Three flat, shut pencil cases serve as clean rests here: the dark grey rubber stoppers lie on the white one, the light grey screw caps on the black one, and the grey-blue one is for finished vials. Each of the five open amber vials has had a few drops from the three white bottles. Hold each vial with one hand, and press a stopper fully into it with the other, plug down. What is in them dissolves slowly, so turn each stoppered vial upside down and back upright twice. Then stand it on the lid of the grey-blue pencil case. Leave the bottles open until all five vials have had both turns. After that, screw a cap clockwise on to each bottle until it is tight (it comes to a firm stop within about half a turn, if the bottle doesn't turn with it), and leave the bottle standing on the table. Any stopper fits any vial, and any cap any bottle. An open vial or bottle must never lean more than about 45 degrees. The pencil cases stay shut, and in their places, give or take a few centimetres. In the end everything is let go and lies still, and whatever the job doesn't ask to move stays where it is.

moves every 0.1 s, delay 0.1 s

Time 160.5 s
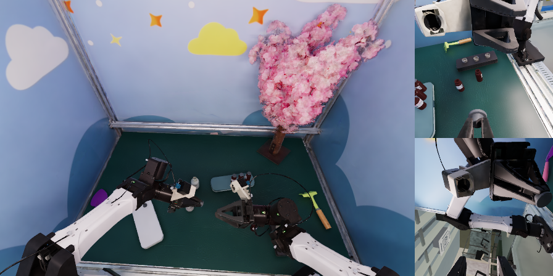C547 R507648311401490499490599513031 L497660324592535484480510402010

L517460475497512485491
L513470482499508489491
L510476485500506492491
L509479486501505493491
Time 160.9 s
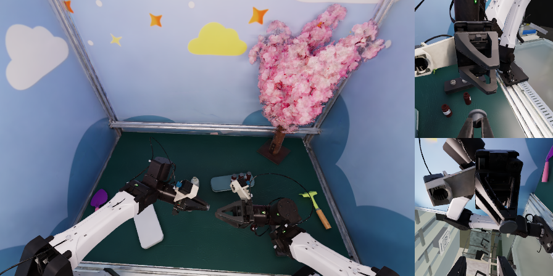C547 R507648311401490499490599513031 L502653318594523474472505404010

L509480487502505493491
L508481486502505493491
L507481487503505493491
L505481489504504494491
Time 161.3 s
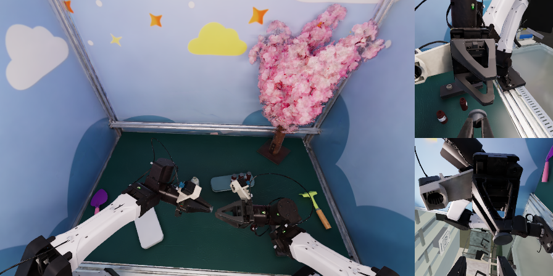C547 R507648311401490499490599513031 L504652316594521472471503404010

L503482490504504494491
L501483491504504495491
L501484491504504495491
L501484491504504495491
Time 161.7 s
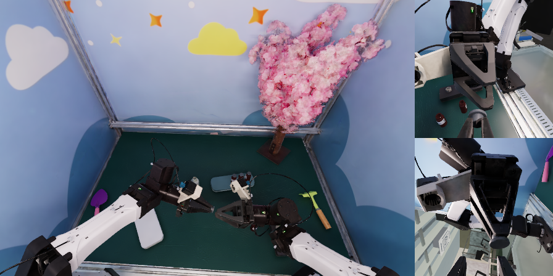C547 R507648311401490499490599513031 L505651316594520472470503405010

L501484491504504495491
L501486492504503496491
L500490495503502497491
L500495498
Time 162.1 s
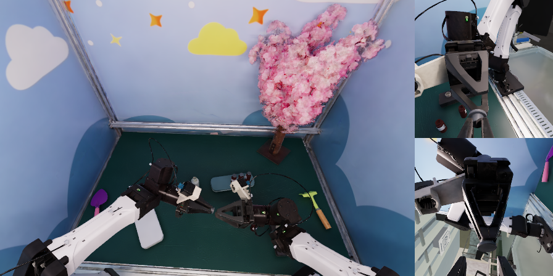C547 R507648311401490499490599513031 L505648314594517470468507405010

hold
hold
hold
hold
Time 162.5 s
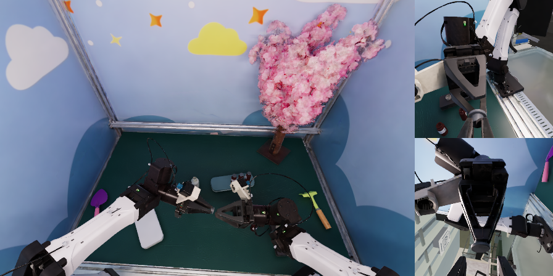C547 R507648311401490499490599513031 L505647313594517469467508406010

R497499500500499500500
R494499501499498500500
R492497502499497500500
R492495500500497500500
R494493498501497501500
R497495497
